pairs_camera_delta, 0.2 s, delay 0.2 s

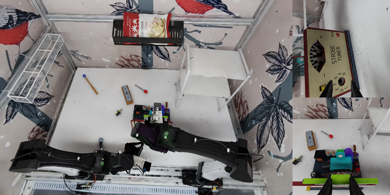R 46 90 763, 5 -45 89, 100 5 -3, 25. L -26 245 802, 62 -26 74, -17 88 45, 26. Camera 932, 0 -54 -84

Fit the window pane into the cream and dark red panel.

R: position x=+1 y=+1 z=+2 rotation rx=-0.2 ry=-0.5 rz=+0.2 grip=-25 | L: position x=+0 y=+0 z=+0 grip=-1
